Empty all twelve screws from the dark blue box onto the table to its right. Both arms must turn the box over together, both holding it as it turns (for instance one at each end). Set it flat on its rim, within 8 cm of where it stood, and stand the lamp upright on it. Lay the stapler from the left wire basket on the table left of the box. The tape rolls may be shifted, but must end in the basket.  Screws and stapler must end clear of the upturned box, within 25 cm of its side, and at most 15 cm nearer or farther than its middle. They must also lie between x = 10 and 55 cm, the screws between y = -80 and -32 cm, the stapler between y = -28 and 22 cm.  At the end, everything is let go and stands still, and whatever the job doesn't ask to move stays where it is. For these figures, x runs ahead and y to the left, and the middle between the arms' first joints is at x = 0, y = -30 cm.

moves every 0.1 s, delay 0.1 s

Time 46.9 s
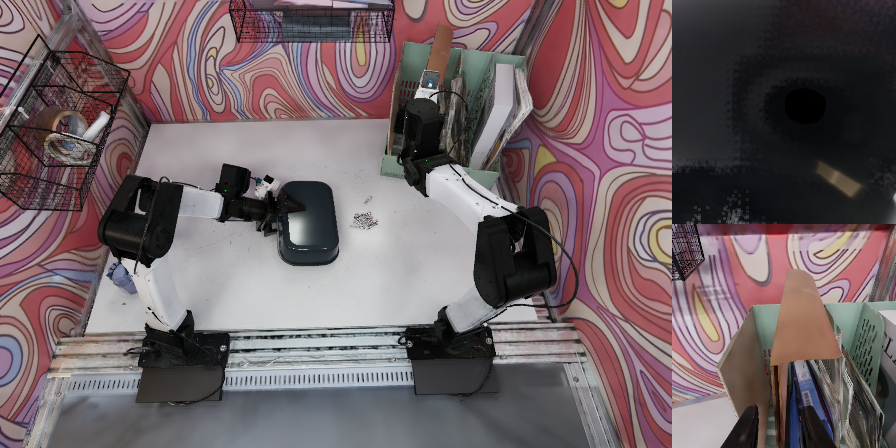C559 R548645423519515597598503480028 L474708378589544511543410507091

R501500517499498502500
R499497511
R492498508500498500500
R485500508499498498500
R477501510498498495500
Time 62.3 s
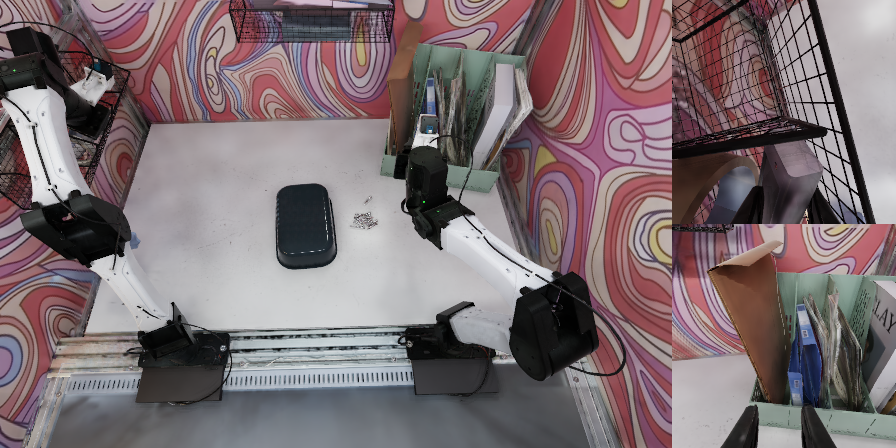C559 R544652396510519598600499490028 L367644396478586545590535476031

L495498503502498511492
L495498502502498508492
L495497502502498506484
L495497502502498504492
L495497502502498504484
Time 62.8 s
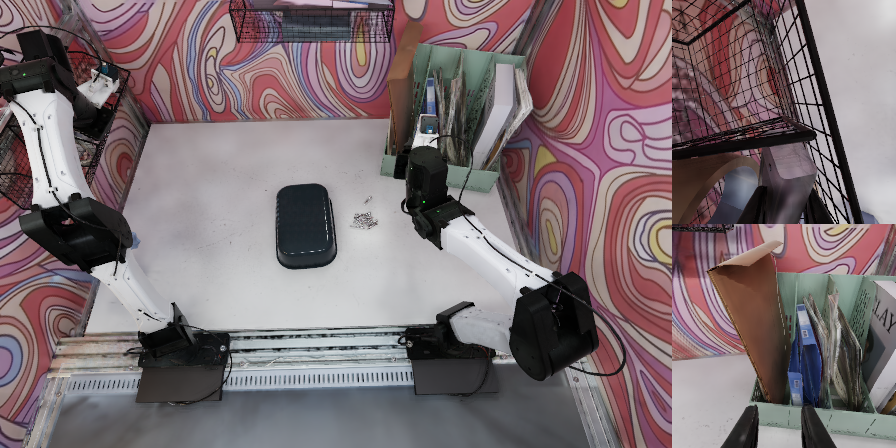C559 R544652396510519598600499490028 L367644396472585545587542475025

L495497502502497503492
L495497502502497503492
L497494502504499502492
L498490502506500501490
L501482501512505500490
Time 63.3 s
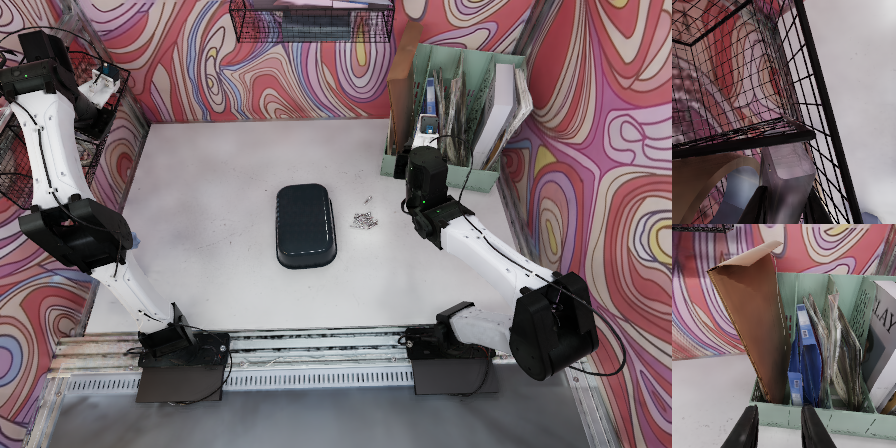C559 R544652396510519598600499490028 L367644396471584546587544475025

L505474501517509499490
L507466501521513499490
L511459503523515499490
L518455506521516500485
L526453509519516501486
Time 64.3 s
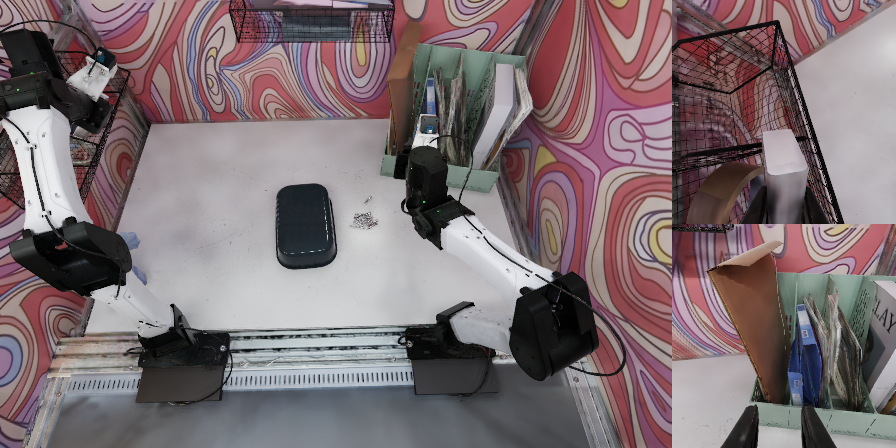C559 R544652396510519598600499490028 L376630400478568570581553474022

L537463494509505497490
L532467489506502497490
L530472486504502497490
L524479485502501497490
L518485484
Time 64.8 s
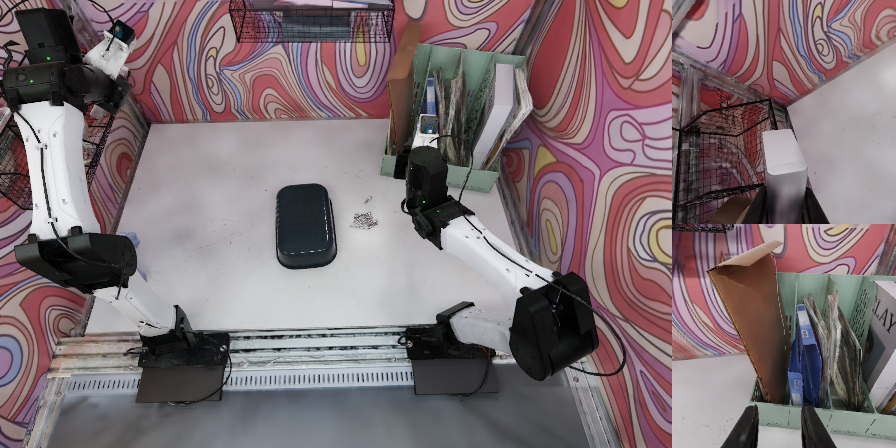C559 R544652396510519598600499490028 L388619403483560578580555475022

L514487485
L513488486
L513488487
L513487487
L514486487502501498490
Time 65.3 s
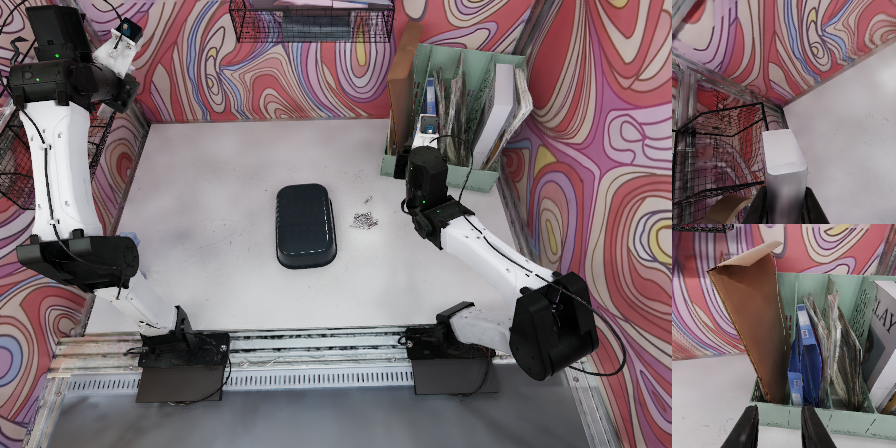C559 R544652396510519598600499490028 L392619403483561577580554475022

L513486487502501498490
L510488487
L507488487
L505488487
L505488487
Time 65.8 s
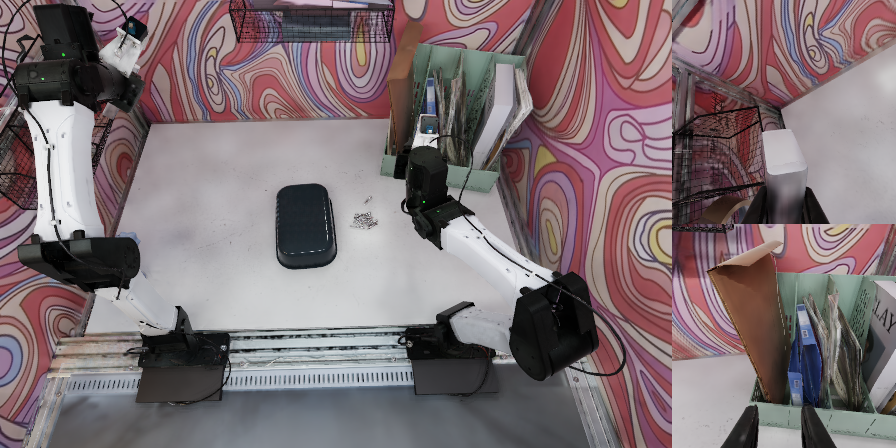C559 R544652396510519598600499490028 L395618403483561578581554476022

L505488487
L505488487
L505488488
L504488490
L504492493
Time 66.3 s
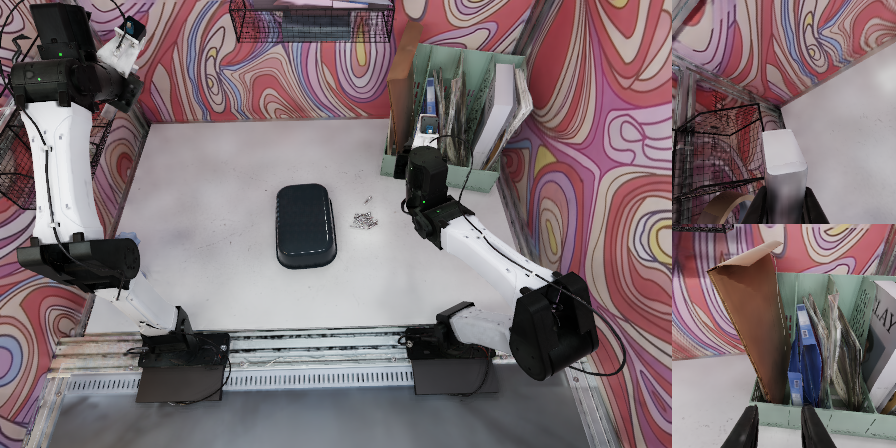C559 R544652396510519598600499490028 L395617401483561578581554476022

L503497497
L502502501
L501504503
L501504503
L500504503
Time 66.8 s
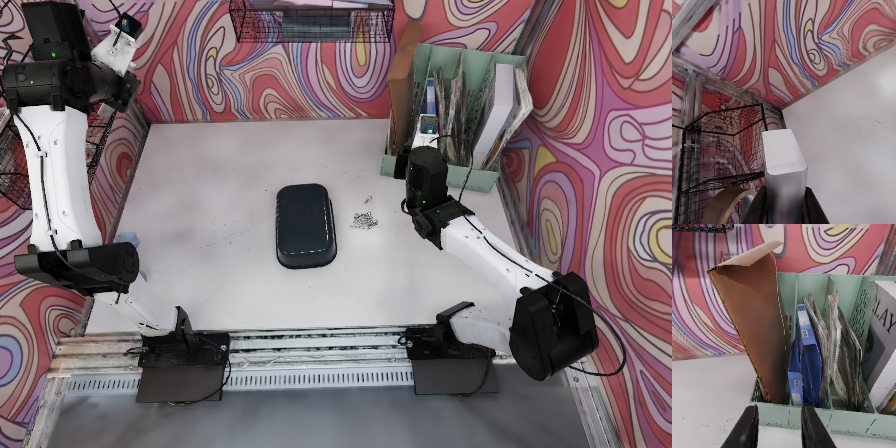C559 R544652396510519598600499490028 L396614399484559579581554476022

L500503503
L500503503
L500503503
L499503503
L499503503
L500503503
L500503502
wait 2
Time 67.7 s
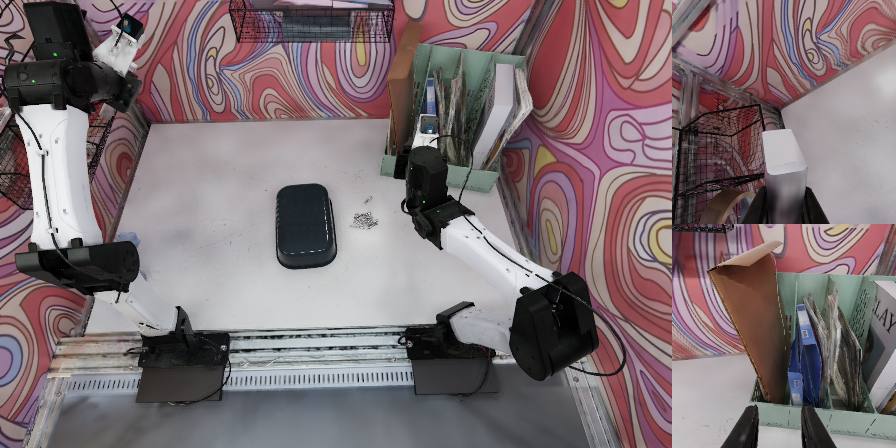C559 R544652396510519598600499490028 L396615399484560579581553476022

hold
L506508501497501498490
L513515501495501497490
L520528501490501495490
L522540500486501494490
L520546499483500493490
L515550497481499493490
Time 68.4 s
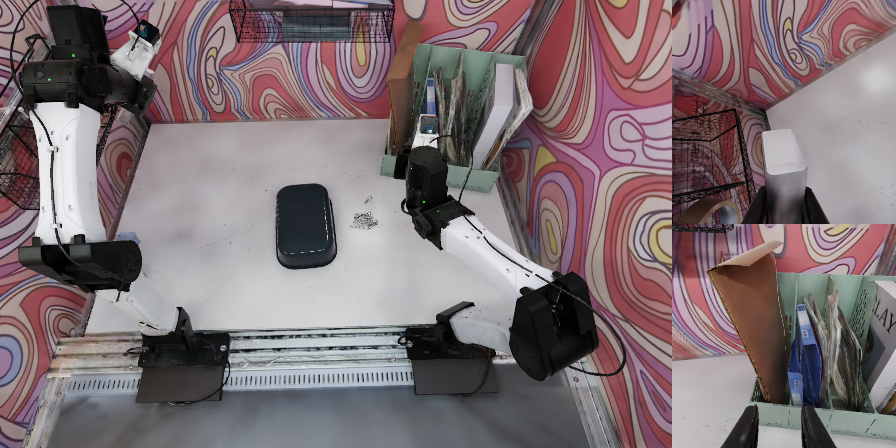C559 R544652396510519598600499490028 L403621400489566575583548470021

L513551496480499493490
L511550494481499493490
L510551493480500493490
L510551492480500493490
L510549493480500493490
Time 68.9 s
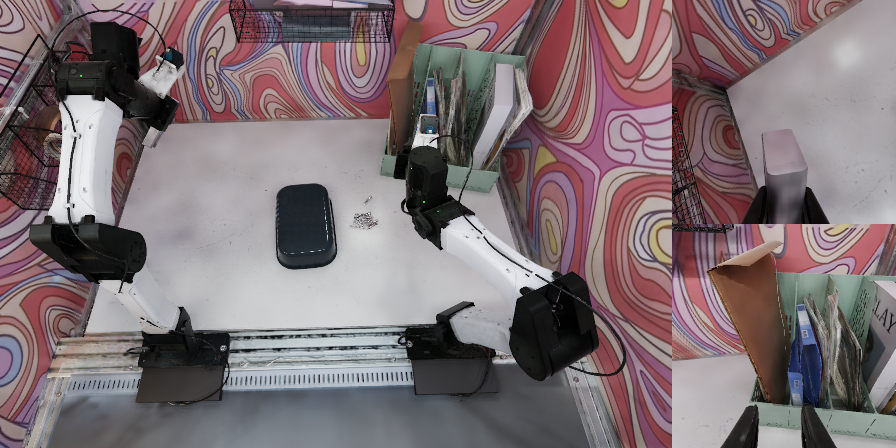C559 R544652396510519598600499490028 L407639401495580559586533462021

L510551492480500493490
L510552491479500493490
L510551489479500493490
L510550488479500493490
L510551487479501493490
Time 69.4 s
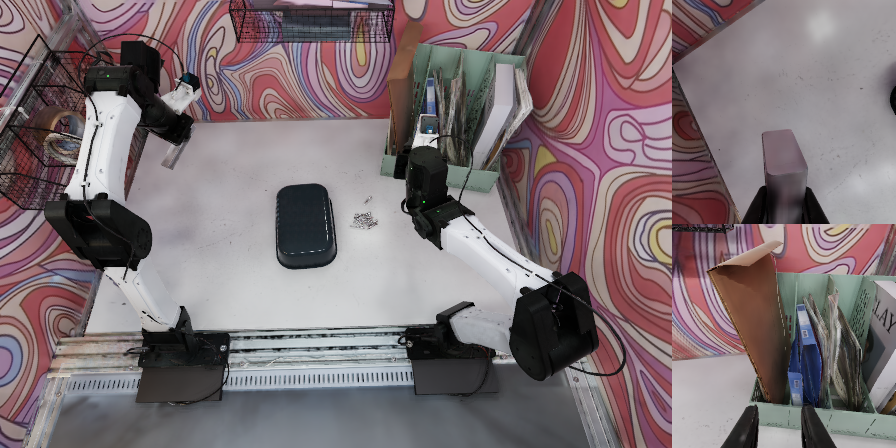C559 R544652396510519598600499490028 L410657401502591541589517457021

L510550486479501493490
L510550485479500492490
L510550484479500492490
L510550483478500492490
L510550482478500493490
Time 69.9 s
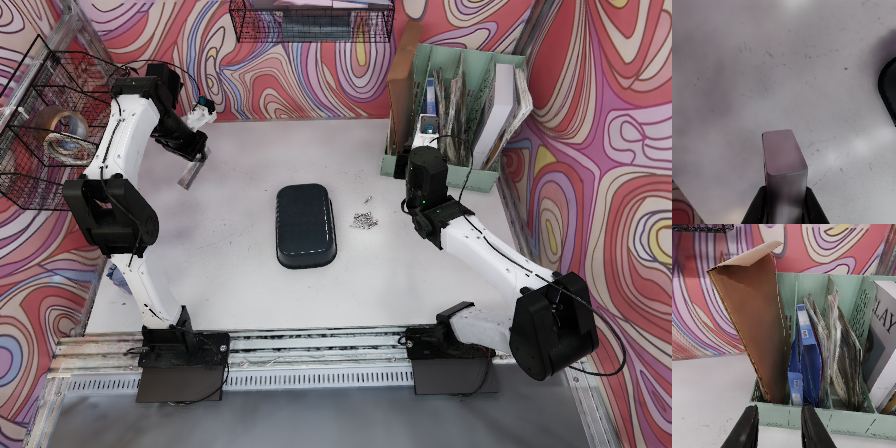C559 R544652396510519598600499490028 L414675400511597521589500455021

L510550481478500493490
L510550479477499492490
L507535481482499494490
L507534481483499494490
L508535479483500494490
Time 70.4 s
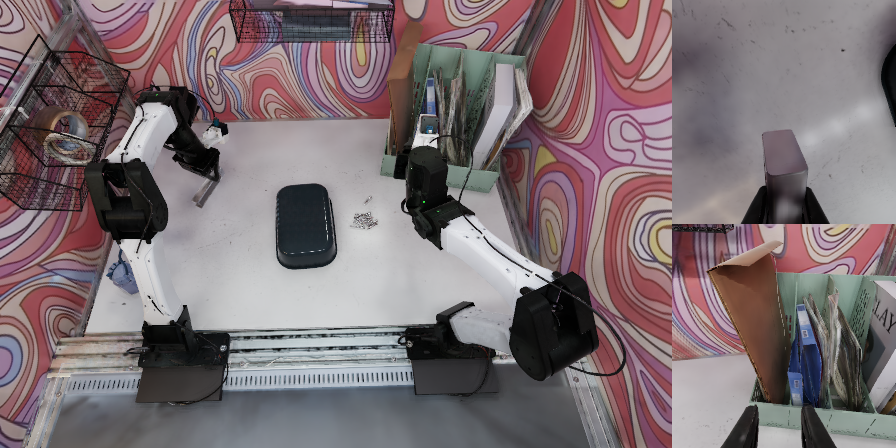C559 R544652396510519598600499490028 L417693399518598503589485457021

L508538479482500493490
L506530481484500495490
L504526483487500496490
L504520484490500497490
L503520484491500497490
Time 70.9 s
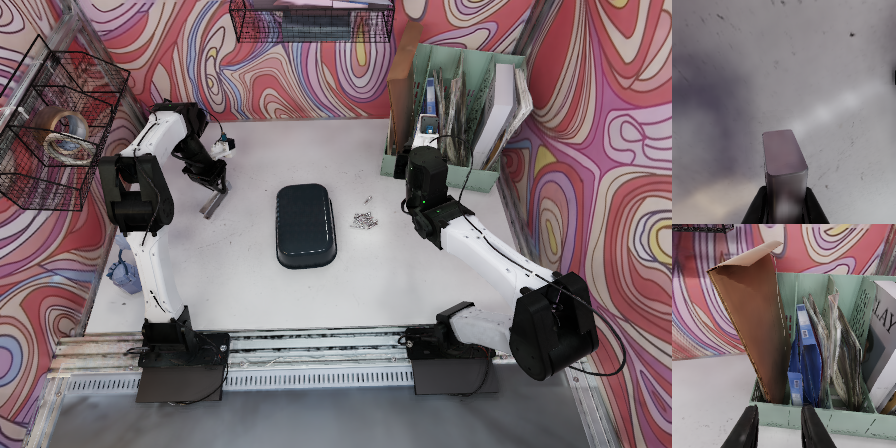C559 R544652396510519598600499490028 L419704396523597491588476459021

L503521484490500497490
L502520485491500497490
L501516486492500498490
L501514486493500498490
L501513486493500498490
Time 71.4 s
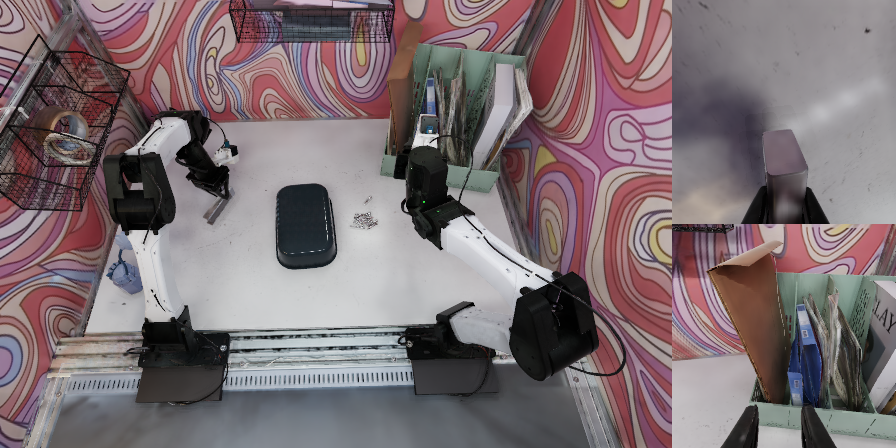C559 R544652396510519598600499490028 L420710396524597489588474460021

L501512485492500498490
L501512485492500498490
L501511485492500498490
L501509484492500498490
L501507484492500498490
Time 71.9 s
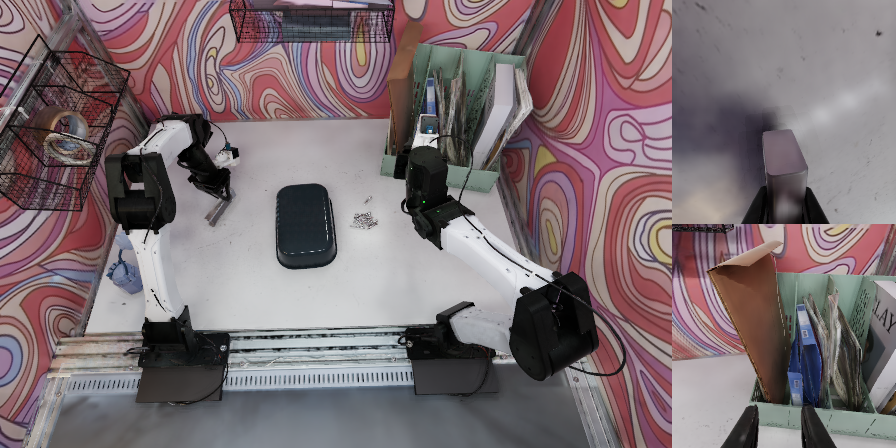C559 R544652396510519598600499490028 L420712396524597490588474460021

L501506484492500498490
L501505483492500498490
L501505483492500498490
L501504484492500499490
L501502488494500499490
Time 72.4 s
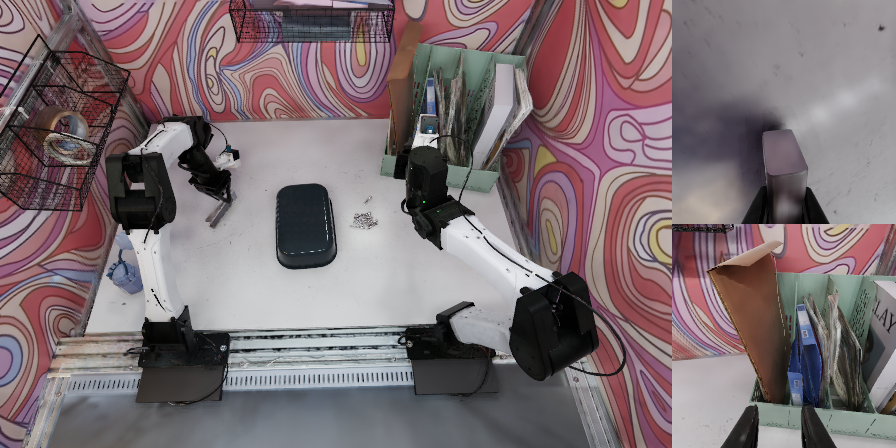C559 R544652396510519598600499490028 L420714395525596488587472460021

L500500491496500500490
L500499495
L500499497
hold
hold
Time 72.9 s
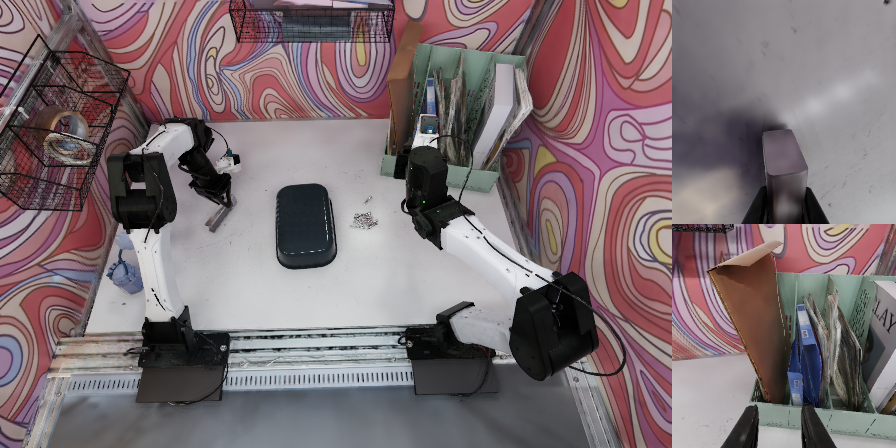C559 R544652396510519598600499490028 L421714392526595483587470462021

hold
L499498501
L499498501
L499498501
L500498501
L500498501
L499498501
L499498502501500500529
L500499501501500500529
L500498501501500500519
L500499501
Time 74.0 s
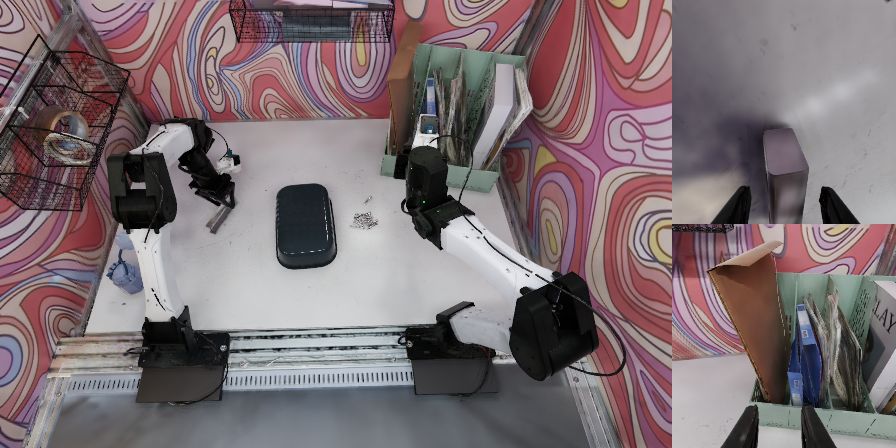C559 R544652396510519598600499490028 L421714392526595483587470462048

L500498502
L500498502
L499492502
L498485503
L494468502501501500507
L491453501503502500507
L486442489506504500500
L482436475508506500500
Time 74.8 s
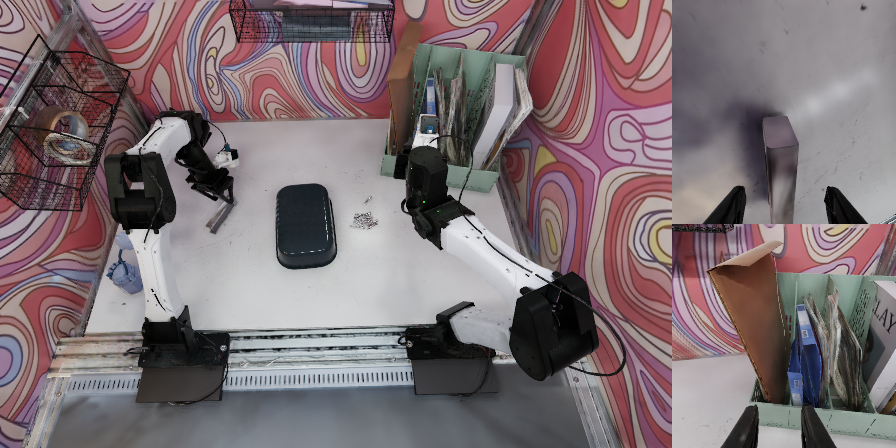C559 R544652396510519598600499490028 L420707393526595484587470461055

L481435463511508501500
L481440456511510501500
L482448452512511502500
L482454453512511503500
L482458451513510503500
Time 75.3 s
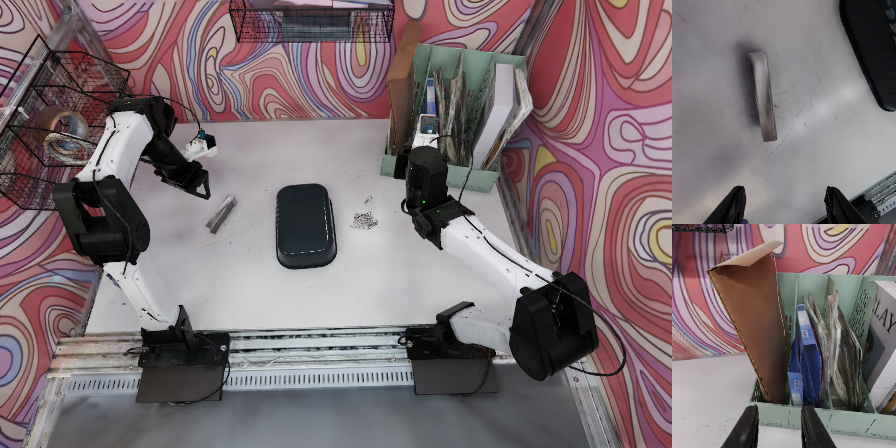C559 R544652396510519598600499490028 L414682378525597498583477450055

L483459451515510504500
L482462448516509505500
L482464447518508505500
L480472454517507506500
L480478461515506506500
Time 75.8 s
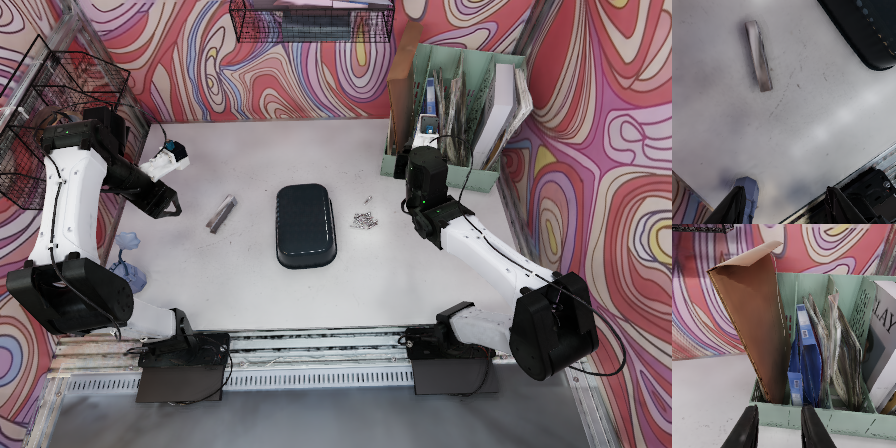C559 R544652396510519598600499490028 L408664356520596520580495441055

L481483469513506505500
L478487474514505505500
L475489476516505505500
L478491481515505505500
L477498483515506504500
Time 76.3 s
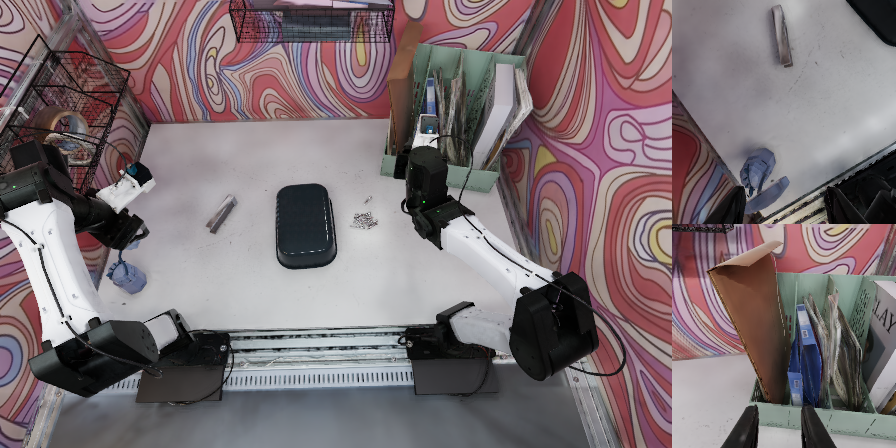C559 R544652396510519598600499490028 L398657340511592538582513444055

L477505485515506504500
L477509488514505503500
L484511495515506502500
L489512502515507501500
L490513505514506501500
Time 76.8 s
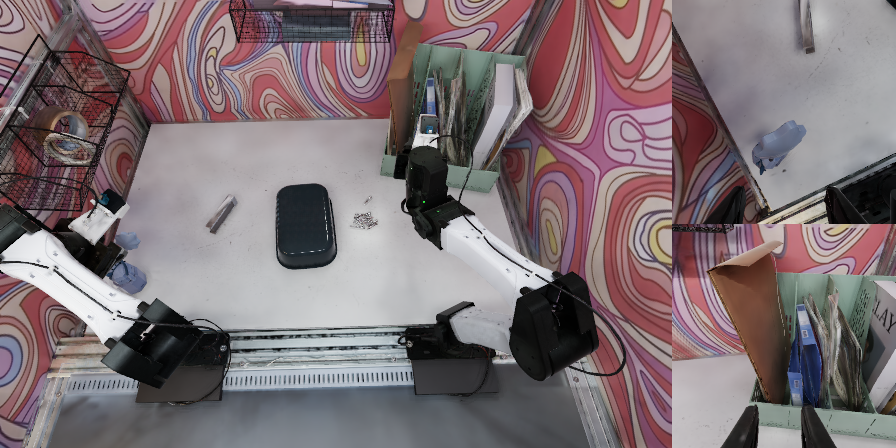C559 R544652396510519598600499490028 L389660331507586551584523451055

L490509506513505502500
L489506507512504503500
L490504507510503503500
L492503507509502502500
L493503507509501501500
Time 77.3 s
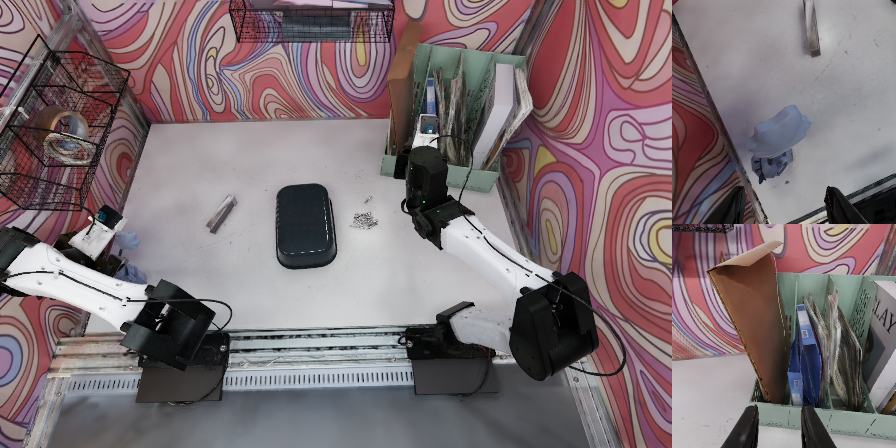C559 R544652396510519598600499490028 L387666330508581558584527452055

L494504507509501501500
L494505507508501501500
L494502508507501501500
L494499507506501501500
L495497506505501501500
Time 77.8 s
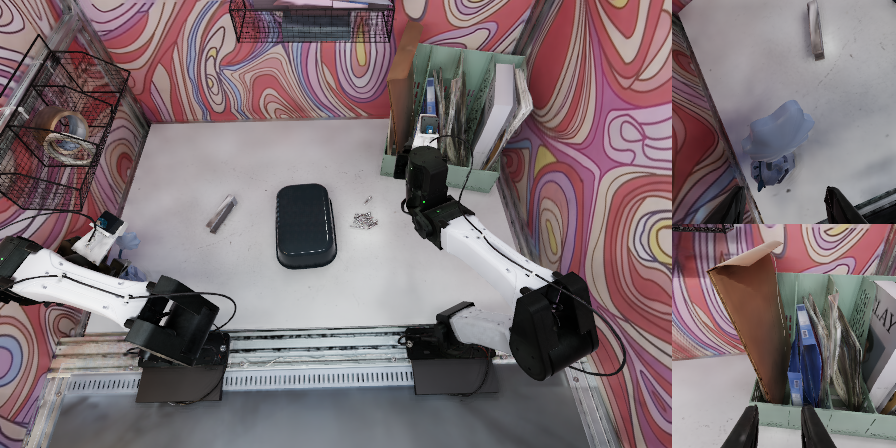C559 R544652396510519598600499490028 L387669331508578562584529454055

L495497505505500501500
L496498505504501501500
L496498505504501501500
L497498504503501501500
L498498503
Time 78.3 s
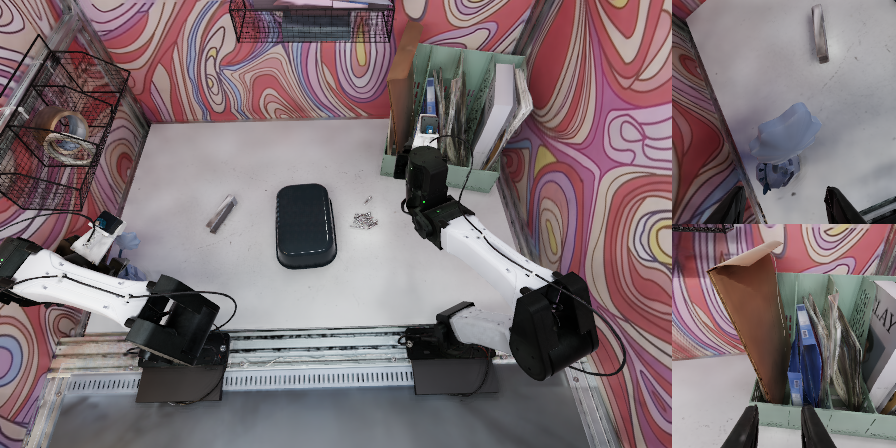C559 R544652396510519598600499490028 L386668332507576565583531455055

L499499502
hold
hold
hold
hold
